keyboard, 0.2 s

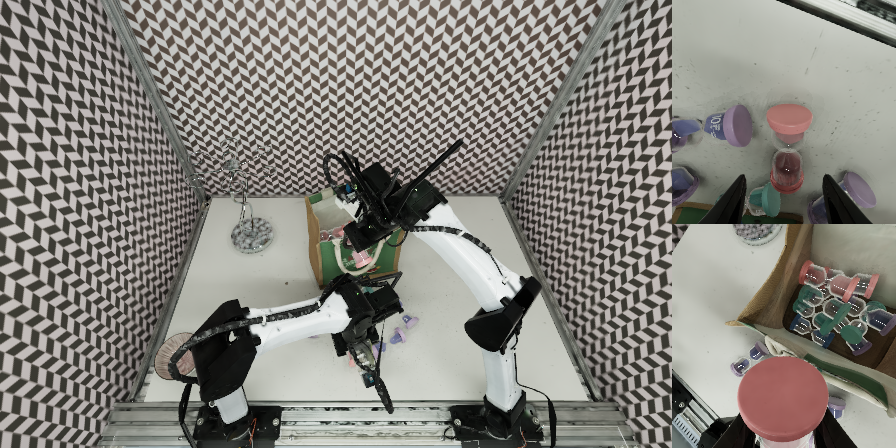R 33 612 449, -42 87 26, 75 17 64, 35. L 37 802 270, 3 100 5, -95 5 -30, 57. Camera 883, -1 77 63, 100 1 0

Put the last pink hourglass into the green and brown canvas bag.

R> a1 w1 x17
